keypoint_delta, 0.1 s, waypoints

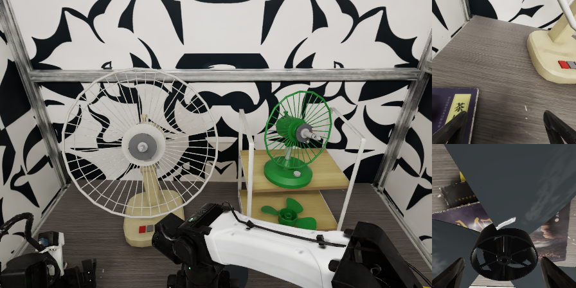R -26 588 316, -1 100 5, 100 1 -1, 90. L -342 605 424, -6 48 87, 98 -11 13, 90. Camera 671, 0 52 85, 100 0 0

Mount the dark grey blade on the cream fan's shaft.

R500502502504502492504498500 L500500500
